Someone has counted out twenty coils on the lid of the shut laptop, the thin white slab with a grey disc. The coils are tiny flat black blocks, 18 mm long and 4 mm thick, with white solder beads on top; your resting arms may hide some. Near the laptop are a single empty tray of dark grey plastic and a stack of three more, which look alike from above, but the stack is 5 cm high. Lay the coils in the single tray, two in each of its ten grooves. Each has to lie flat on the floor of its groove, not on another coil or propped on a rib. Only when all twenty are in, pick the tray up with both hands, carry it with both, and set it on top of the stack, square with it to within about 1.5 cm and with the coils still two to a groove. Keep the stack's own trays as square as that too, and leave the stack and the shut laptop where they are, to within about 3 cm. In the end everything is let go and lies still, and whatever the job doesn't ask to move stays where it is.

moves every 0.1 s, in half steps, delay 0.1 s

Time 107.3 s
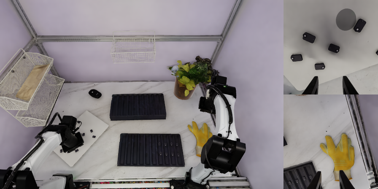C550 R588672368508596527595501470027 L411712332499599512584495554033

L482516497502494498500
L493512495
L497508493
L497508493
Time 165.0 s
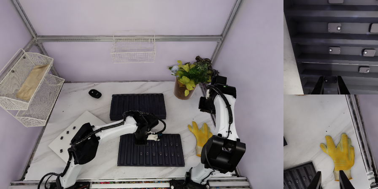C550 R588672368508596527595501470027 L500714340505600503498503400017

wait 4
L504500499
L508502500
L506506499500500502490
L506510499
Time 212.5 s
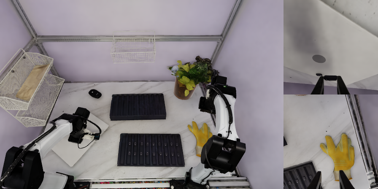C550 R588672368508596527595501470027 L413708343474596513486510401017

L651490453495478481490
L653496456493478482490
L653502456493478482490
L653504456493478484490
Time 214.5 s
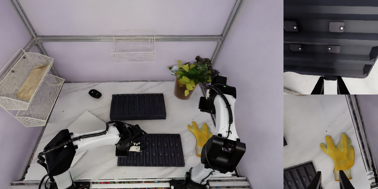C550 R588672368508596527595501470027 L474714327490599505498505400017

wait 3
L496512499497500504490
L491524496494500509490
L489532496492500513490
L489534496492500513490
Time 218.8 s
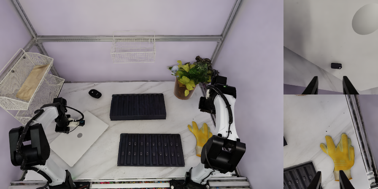C550 R588672368508596527595501470027 L385714360482598505511507401034

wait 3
L503516494494500497500
L504530491491500496500
L505538487487500495500
L505538487487500495500
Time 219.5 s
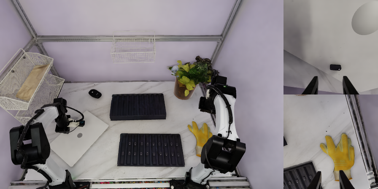C550 R588672368508596527595501470027 L384716359482598503511505401034

L504524489491500496500
L504514491
L503506493
L503506493
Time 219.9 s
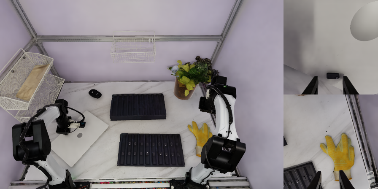C550 R588672368508596527595501470027 L384719358483598499511501401034

L505506495
L505506493
L505506495
L505506495
L505506495
L503504494
L503502494
L503502494
L503502496
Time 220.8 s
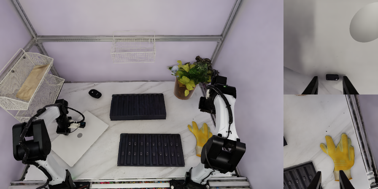C550 R588672368508596527595501470027 L385719358483599499511501401034

L501500496
hold
hold
L500500498500500500475
L500500498500500500475
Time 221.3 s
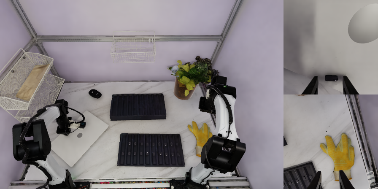C550 R588672368508596527595501470027 L385720358484599498511500401028

L499480504507500503487
L498460510515500505493
L510436512522500504493
L522416514528502505493
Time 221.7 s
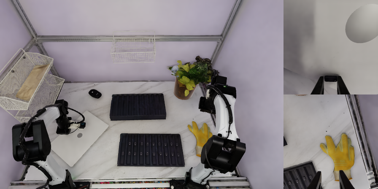C550 R588672368508596527595501470027 L385718357483599500511502401017

L561420501522502500490
L600436488515504495490
L637462473505504487490
L654480462499502484490
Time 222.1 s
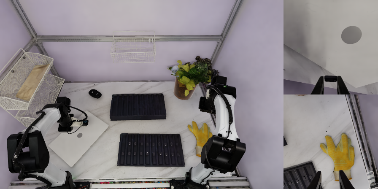C550 R588672368508596527595501470027 L395708358483598511506512401017

L660490459497498481490
L662492459499496482490
L662492463501492482490
L661492465501492482490
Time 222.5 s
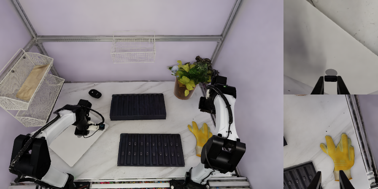C550 R588672368508596527595501470027 L422708352492599508498508400017

L662498470501490482490
L665502476501490482490
L663506486501490482490
L662508492504490480490
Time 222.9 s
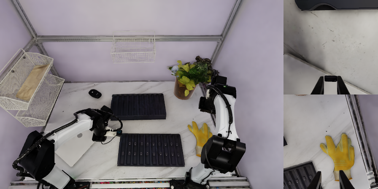C550 R588672368508596527595501470027 L448710343498600505494504400017

L643510498505490483490
L626512501505490485490
L590508509505490487490
L564504514506490489490
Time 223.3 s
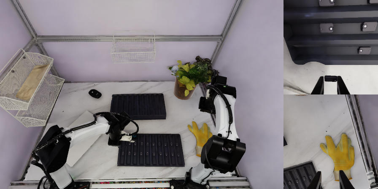C550 R588672368508596527595501470027 L467714339501600502494502400017

L544496516506492489490
L533490518508494489490
L531486520508496489490
L529486520508496491490
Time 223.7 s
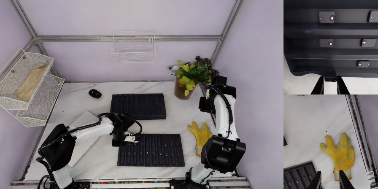C550 R588672368508596527595501470027 L470716339502600501497501400017

L527486517508498491490
L527486517508498491490
L522490514507498493490
L515494509505498495490
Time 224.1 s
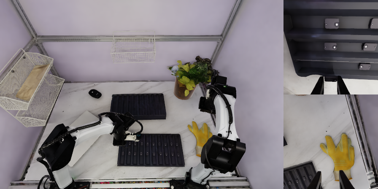C550 R588672368508596527595501470027 L472715340504600503498503400017

L507498505
hold
hold
hold
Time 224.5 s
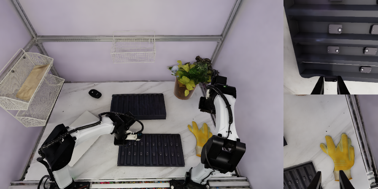C550 R588672368508596527595501470027 L474715341506600504499505400017

L496512497497500506490
L496524497495500507490
L495534495492500511490
L493536495492502511490
L493524495495502507490
L493516497495502505490
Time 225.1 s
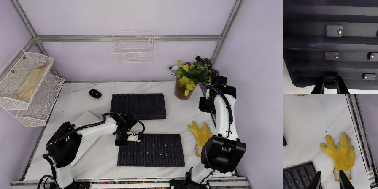C550 R588672368508596527595501470027 L473720341501600501499501400017

R493488493504498499500 L494506497
R488476486507498497500 L494506497
R472476466511494496500 L496502499500502502514
R457478447513490496500 L496502499500502502511
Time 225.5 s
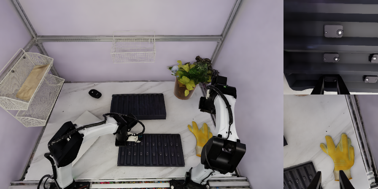C550 R588671367508595529595501470027 L473720340501600500499500400017

R434502430511486498500 L502478502505502495509
R424520431509482498500 L505454507510502490500
R418550429506482499500 L507428507516492483500
R417568433506482501500 L509406508519484475500
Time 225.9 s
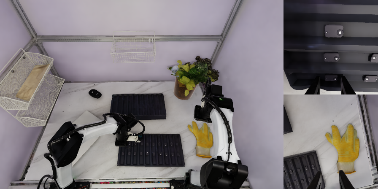C550 R577673355506594532598501478027 L474719341502600501499501400028

R418588438510484502500 L504406501516462470500
R421598442516486501500 L495422493508442469500
R425608455518488503500 L485452483500420469500
R428612470519490506500 L482476478496406469500
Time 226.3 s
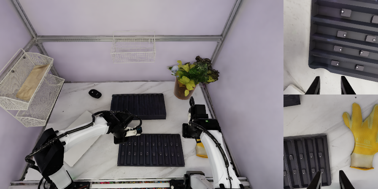C550 R562690340500595532600502492027 L475705341515598512517509402028

R439598490519496506500 L486492479496398467500
R449586503519498508500 L490496486498392465500
R466552518519504506500 L496504491502388468500
R479530527519506506500 L497510495506386471500
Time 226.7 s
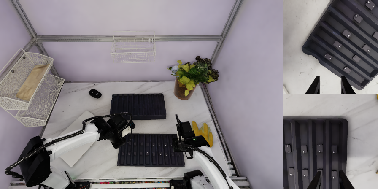C550 R552708333495594534600505500027 L472705336522596517561500421028

R489508528518506503500 L494518501509386475500
R496500524514506503500 L489520504510386479500
R499498516510504500500 L488518510513398484500
R500498510506502499500 L486518512514410488500
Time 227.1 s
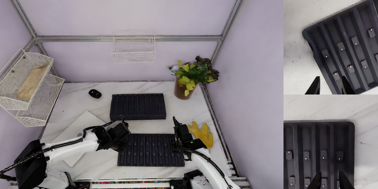C550 R550711335494592539600507499027 L473709333518594528592494461028

R501500506 L483520513514430492500
R501502504 L479526512511448498500
R501502504 L477520512508466501500
L480514510507480503500
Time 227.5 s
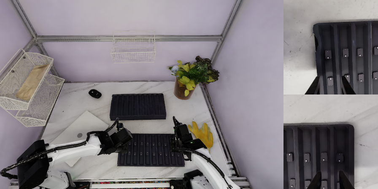C550 R550711336494591540600507498027 L473711333513592536599489491028

L482508509507488505500
L482508507507494505500
L482508507505496507500
L483508505505498507500
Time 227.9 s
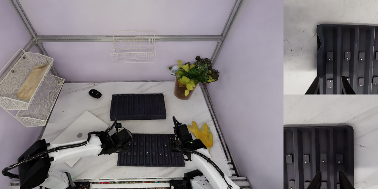C550 R550711336495591541600507498027 L473711333512592537599489497028

L485508503505498505500
L487506504503498505500
L493502503
L500496502
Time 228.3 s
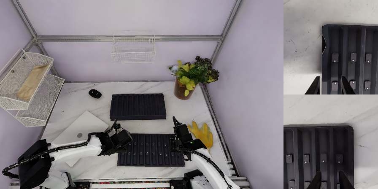C550 R550711336495591541600507498027 L471713334509592539600492498028

hold
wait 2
R499514496492500499500 L498512500497500504500
R498528491485498495500 L494526497494500509500
R499542486477498494500 L491540496492500513500
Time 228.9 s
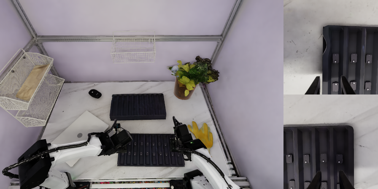C550 R550711336495591541600506498027 L471713334508592539600492498028

R503548482473500491500 L489548494491500515500
R505538485479502494500 L491538494492500513500
R504526491487502495500 L493530495494500509500
R503512494494500497500 L494516497497500506500
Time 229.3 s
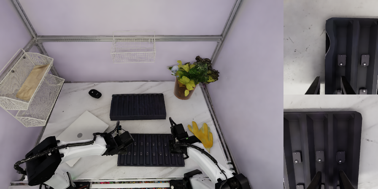C550 R550718334498596528600502498027 L470719333502594535600499498028

R503506496 L496506499
R502504498 L496502499
L496504499
L496504499
R502504498 L496504499
R501504496 L496504499
R500502498 L496504499
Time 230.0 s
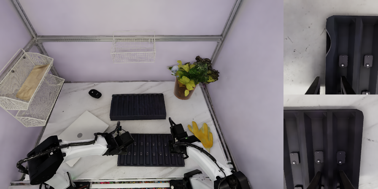C550 R550719333499596527600502498027 L469720333501594535600500498028

L498502500
L498502498
hold
hold
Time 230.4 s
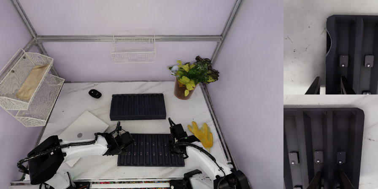C550 R550719333499596526600501499027 L469720333500594535600500498028

hold
R500500498500500502473 L500500500500500500473
R500498498500500502473 L500500500500500500473
R500498498500500502489 L502500500500500500490
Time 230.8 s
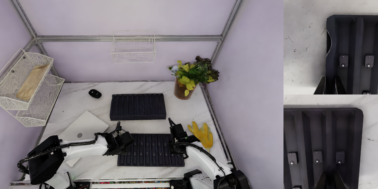C550 R550719333500596526600501498011 L469720333500594535600501498011

R500498498500500502489 L500500500500500500490
R498498498500500502489 L502500500500500500490
hold
R498490498 L502492500
R498484500 L502484500
R498462500 L502462500
R498440502 L500440502
R497416506 L497418504
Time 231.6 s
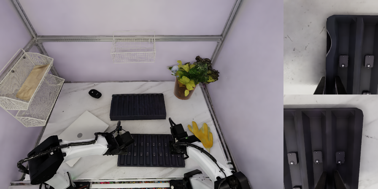C550 R551718332500597525600500497011 L470719332500594533600501498012

R497404507 L495402503
R494404511 L493400507
R491408515 L490404510
R489424528 L484422521
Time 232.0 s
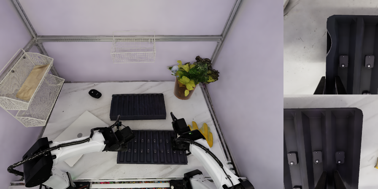C550 R551705333501597525600500497011 L470706333500594534600501498011

R484438540 L482434531
R479460559 L479456549
R477476569 L477472559
R475488581 L478484573
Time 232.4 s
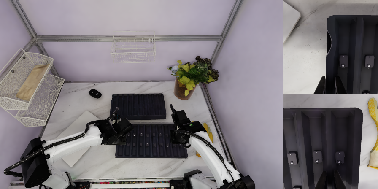C550 R550697339501597526600500498011 L468698339500594534600501499011

R472490592504498503490 L478488585502500498490
R469486608506496503490 L475486601
R469484618508496501490 L475484611507500497490
R468482626508496501490 L473484621507502497490
